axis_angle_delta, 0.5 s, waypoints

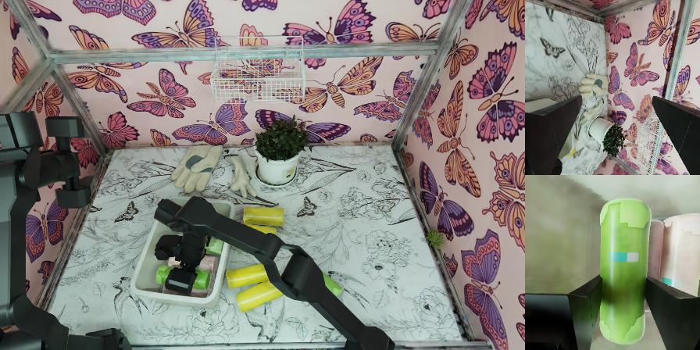R 186 152 92, -30 28 -91, 93 -12 -35, 39. L 357 340 375, 78 -2 -62, 62 -3 78, 86. Camera -121 -52 883, 63 0 -77, -2 -100 -1

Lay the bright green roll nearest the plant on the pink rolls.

right position: 0.0 0.0 -2.0; rotation: -0.78 0.62 -0.04 0.3; gripper: 3.4
left position: -0.1 0.0 -0.1; rotation: 0.38 0.91 -0.15 0.2
